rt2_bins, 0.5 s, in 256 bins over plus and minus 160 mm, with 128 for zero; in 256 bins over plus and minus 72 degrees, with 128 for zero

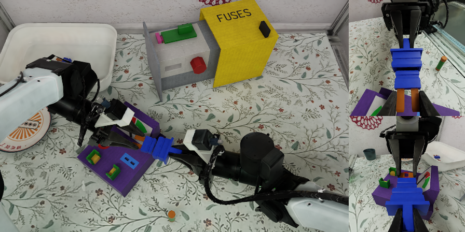R 233 -3 149, 33 92 -22, 94 -33 1, 12. L 266 91 149, -31 -84 -44, -93 36 -1, 28. Camera 15 5 708, 49 -1 -87, -1 -100 0

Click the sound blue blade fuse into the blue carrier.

0 128 128 128 128 128 128 255 125 121 128 128 128 128 255
